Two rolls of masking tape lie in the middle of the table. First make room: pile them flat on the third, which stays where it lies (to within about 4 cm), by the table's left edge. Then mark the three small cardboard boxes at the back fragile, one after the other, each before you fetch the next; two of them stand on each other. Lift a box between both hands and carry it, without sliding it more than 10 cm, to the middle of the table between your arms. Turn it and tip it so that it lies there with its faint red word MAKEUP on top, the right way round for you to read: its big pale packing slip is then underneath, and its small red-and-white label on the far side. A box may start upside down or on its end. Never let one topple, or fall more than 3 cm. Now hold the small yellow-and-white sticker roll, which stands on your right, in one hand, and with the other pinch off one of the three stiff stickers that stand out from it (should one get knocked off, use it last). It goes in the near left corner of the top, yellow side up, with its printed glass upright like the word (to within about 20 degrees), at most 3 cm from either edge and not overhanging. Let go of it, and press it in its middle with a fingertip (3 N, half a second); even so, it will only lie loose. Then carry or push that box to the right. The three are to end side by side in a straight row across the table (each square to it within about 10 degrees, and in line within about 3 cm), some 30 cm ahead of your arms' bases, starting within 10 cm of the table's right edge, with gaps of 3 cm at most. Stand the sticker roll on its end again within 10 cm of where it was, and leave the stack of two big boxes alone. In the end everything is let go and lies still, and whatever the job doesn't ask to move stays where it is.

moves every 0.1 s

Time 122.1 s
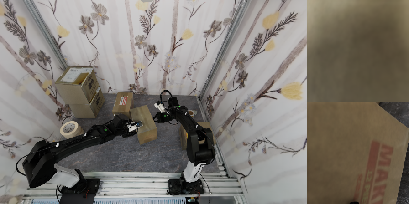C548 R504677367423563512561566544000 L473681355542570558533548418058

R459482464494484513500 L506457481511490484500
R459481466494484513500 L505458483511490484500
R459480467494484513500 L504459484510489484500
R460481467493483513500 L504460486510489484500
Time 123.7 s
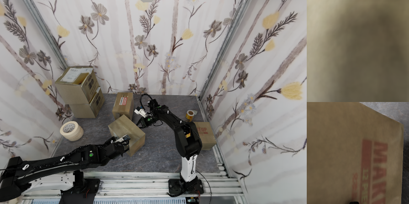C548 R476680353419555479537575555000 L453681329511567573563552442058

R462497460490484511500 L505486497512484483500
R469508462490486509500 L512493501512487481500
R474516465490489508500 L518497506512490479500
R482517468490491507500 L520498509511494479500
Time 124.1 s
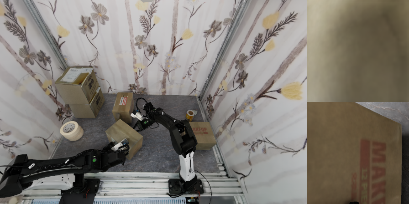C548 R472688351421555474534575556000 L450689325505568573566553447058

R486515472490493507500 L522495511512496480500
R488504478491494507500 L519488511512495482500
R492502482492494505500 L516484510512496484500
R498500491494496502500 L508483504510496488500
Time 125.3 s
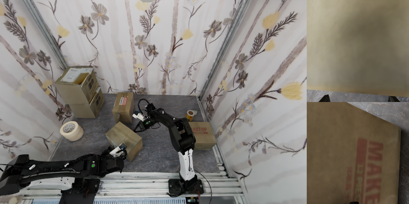C548 R474690353420552471531578555000 L449692320507567574569550448058

R506490506502500499500 L501480497506498496500
R507490507 L502479497506498495500
R506491507502501499500 L502479498506498495500
R504493505 L501480501506498495500
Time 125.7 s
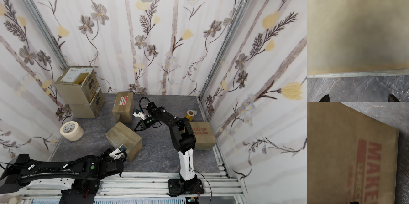C548 R476688354420552472531577556000 L449692318508568573568550446058

R503495503 L500480504506497495500
R502495502 L501480505507497495500
R502495502 L502480505507497495500
R502495502 L502481505507497495500
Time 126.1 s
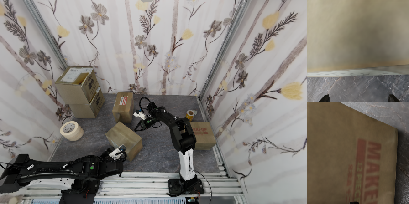C548 R476688354420552472531577555000 L449690318508567574569550447058

R502495503 L501483505506498496500
R501495503 L500489504504499497500
R501497502 L499495502
R500498500
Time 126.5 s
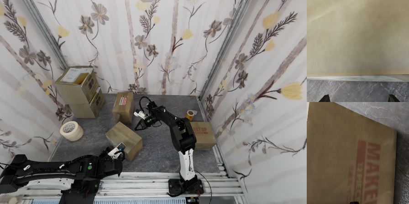C548 R476688355420553472532577556000 L449687319509563577572549451058

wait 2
R500498500
R500498500
R500498500
R500498500
R500498500
R500498500
R500498500
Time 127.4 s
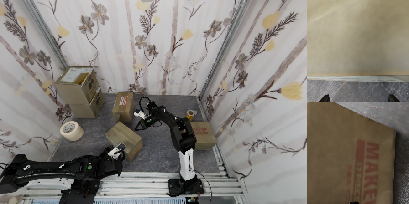C548 R476688355420553472532576556000 L449687319509563577572550451058

R506496502500501501540 L494499496498500499460
R511493504500501501540 L488498493497499498460
R519491501499504501540 L475498499493499495461
R524490497498505502540 L464501506490498493480
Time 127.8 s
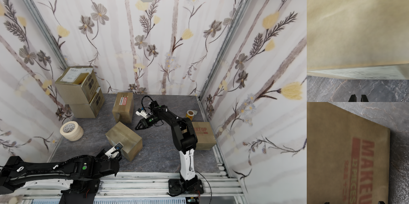C548 R480687356419554475534576555056 L446684319512564576575544451003

R521491493498505502540 L465506508490498495494
R521494489496506503523 L467510509488501497500
R522496487495507504508 L470512509486504497500
R524496486493508504500 L466513513485505495500
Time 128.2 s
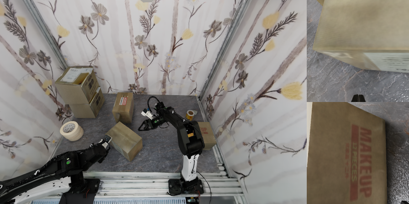C548 R489685353418553480538577551089 L430684325509570570583533456000

R516495491495506505500 L483509506489508495500
R518494490495507506500 L493507507490514492500
R522495486495508506500 L495508511488518489500
R525496483494509506500 L487505517489514487500
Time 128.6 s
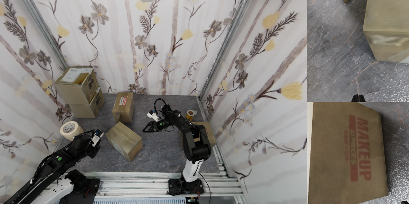C548 R497683350415551486540579546090 L418687329511578562587521457000

R529496482496509507500 L495500519491520485500
R529500479497509508500 L508492522494527481500
R523503480498506507500 L512486522498525482500
R516508475501503508500 L514485523499523482500
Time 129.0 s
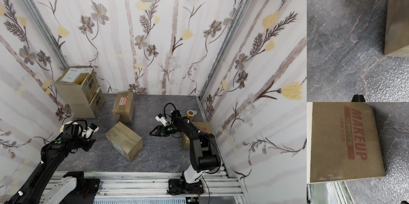C548 R507684344412548495542582539090 L413689335527584546584502446000

R510513470504501508500 L517486522498523481500
R506513471503500508500 L515486519499519483500
R494509472503499507500 L515489518495517483500
R483506474503498508500 L520491516492517483500
